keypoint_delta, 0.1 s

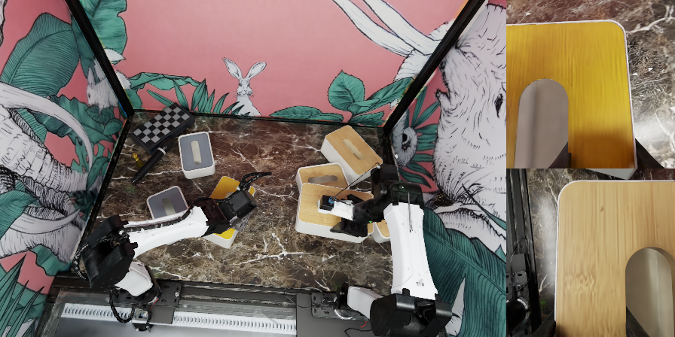R 257 770 279, -46 88 8, 20 1 98, 46. L -29 883 347, 18 87 46, 91 2 -41, 43. Camera 988, 2 86 51, 100 -3 0

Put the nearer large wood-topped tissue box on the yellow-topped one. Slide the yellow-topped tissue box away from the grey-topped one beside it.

R503491499504497552487495462 L504485502500488507585491480
